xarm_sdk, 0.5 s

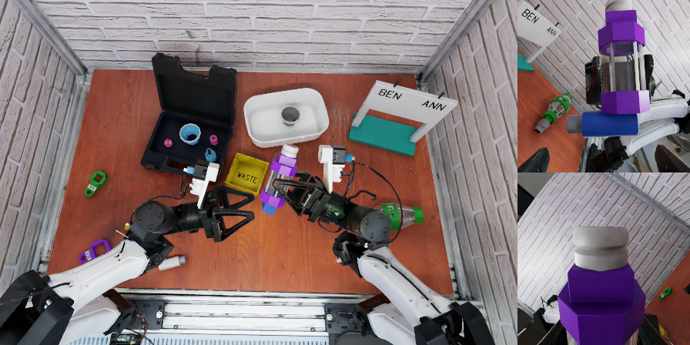R 267 -70 317, 35 89 29, 60 2 -80, 46. L 228 -8 258, 17 -98 11, -63 -2 78, 88. Camera 67 -30 911, 34 0 -94, 2 -100 1
right.set_servo_cartesian([267.4, -70.0, 316.6, -70.3, -32.0, -32.2])
right.set_gripper_position(441)
left.set_servo_cartesian([227.9, -8.0, 258.0, 81.7, -38.1, 15.3])
left.set_gripper_position(841)

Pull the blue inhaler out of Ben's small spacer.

right.set_servo_cartesian([267.5, -69.9, 316.4, -70.3, -32.0, -32.2])
right.set_gripper_position(7)
left.set_servo_cartesian([224.2, -7.7, 256.6, 81.1, -36.7, 15.7])
left.set_gripper_position(846)
